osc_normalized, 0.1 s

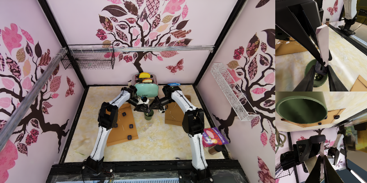R 389 -14 178, -31 87 -38, -95 -27 14, 9. L 395 7 135, -29 -87 -41, -95 31 1, 31. Camera -85 39 907, 65 5 -76, 8 -100 0

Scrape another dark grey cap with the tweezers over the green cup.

[0.003, 0.002, 0.000, 0.000, 0.000, 0.000, 1.00, 0.000, 0.000, 0.000, 0.000, 0.000, 0.000, 0.57]
